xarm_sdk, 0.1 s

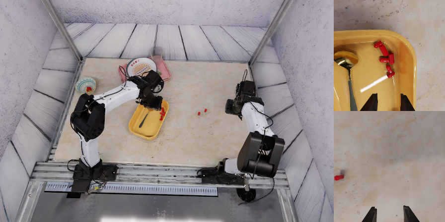R 316 -364 122, 41 -7 -91, -17 -99 0, 29. L 322 22 102, 9 -31 -95, -37 -89 26, 24. Camera -165 -37 951, 48 1 -87, 3 -100 1
right.set_servo_cartesian([315.7, -364.3, 121.7, 180.0, -24.5, -9.9])
right.set_gripper_position(288)
left.set_servo_cartesian([322.4, 22.0, 102.4, 164.6, -11.1, -19.8])
left.set_gripper_position(241)

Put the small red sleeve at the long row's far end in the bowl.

right.set_servo_cartesian([315.8, -364.2, 121.8, 180.0, -24.6, -9.9])
right.set_gripper_position(292)
left.set_servo_cartesian([316.9, 8.8, 100.2, 164.1, -14.0, -24.4])
left.set_gripper_position(235)
